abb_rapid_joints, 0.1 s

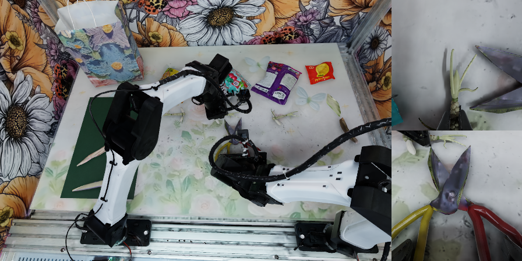R joints 65 99 39 -4 41 51, 237 -65 17, 73 0 -68, 5 -100 5, 92. L joints -34 134 106 -50 13 45, 388 -6 17, 4 -29 -96, -99 -15 1, 10. Camera -20 30 702, 45 7 -89, 3 -100 -6
T_ROB_R: MoveAbsJ [64.7,99.0,38.6,-4.4,40.8,51.5], vmax, fine, tool0;
T_ROB_R: g_MoveTo 91.6;
T_ROB_L: MoveAbsJ [-33.8,133.6,105.7,-50.2,12.8,45.5], vmax, fine, tool0;
T_ROB_L: g_MoveTo 10.3;

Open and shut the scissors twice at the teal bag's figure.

T_ROB_R: MoveAbsJ [64.8,99.0,38.3,-4.3,40.9,51.6], vmax, fine, tool0;
T_ROB_R: g_MoveTo 52.2;
T_ROB_L: g_MoveTo 8.2;
